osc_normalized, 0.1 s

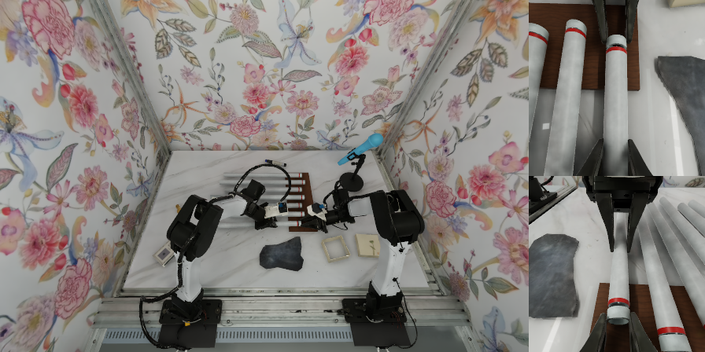R 318 -102 29, -4 93 -35, 100 4 0, 20. L 316 17 27, 0 -64 -77, -100 -1 1, 21. Camera -133 63 887, 63 0 -77, -1 -100 0

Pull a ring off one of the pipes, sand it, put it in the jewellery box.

[0.004, -0.041, 0.038, -0.021, -0.008, -0.006, 1.00, 0.000, 0.000, 0.000, 0.000, 0.000, 0.000, 1.00]
